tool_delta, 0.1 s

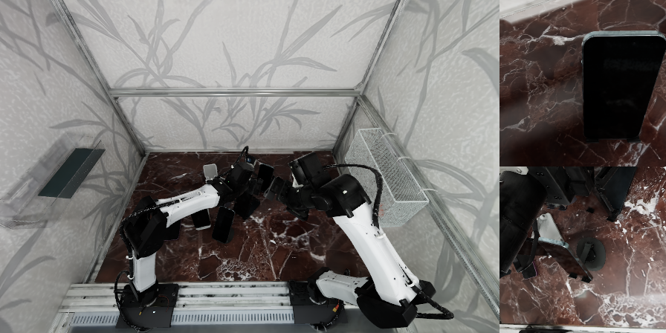R 91 556 328, -42 82 39, 80 54 -26, 93. L 3 716 536, 33 60 73, 91 1 -42, 93. Camera 890, 0 76 64, 100 0 0

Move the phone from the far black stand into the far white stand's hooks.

R500500500500500500501 L511508522501495502501
